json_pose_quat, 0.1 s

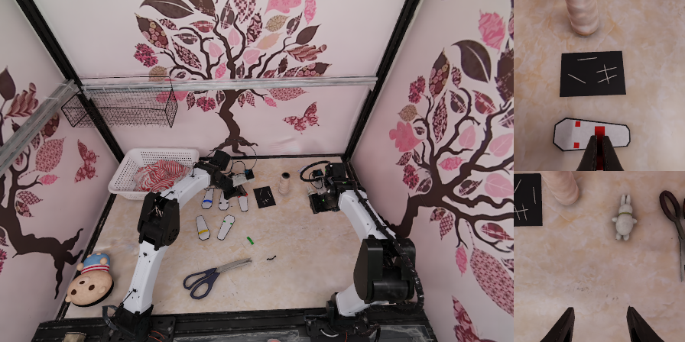R 356 -299 138, 41 8 -91, 19 -98 0, 52. L 467 -12 76, 11 -61 -79, -99 -16 -2, 8. Camera -128 -49 894, 66 -3 -75, -4 -100 0
{"right": {"position": [0.356, -0.299, 0.138], "rotation": [0.022, -0.973, -0.093, -0.212], "gripper": 0.052}, "left": {"position": [0.467, -0.012, 0.076], "rotation": [0.205, 0.717, -0.616, 0.254], "gripper": 0.008}}

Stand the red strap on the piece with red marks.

{"left": {"position": [0.483, 0.003, 0.068], "rotation": [0.214, 0.713, -0.621, 0.245], "gripper": 0.004}}
